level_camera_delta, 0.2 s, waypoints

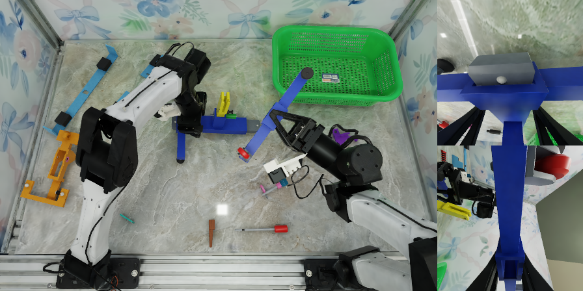R 113 563 306, -81 -21 55, -4 -91 -40, 30. L -68 799 412, 17 99 -4, 9 3 100, 74. Camera 844, -1 92 39, 100 1 0

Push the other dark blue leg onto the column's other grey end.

R500500500500500500470 L507508503501501499499
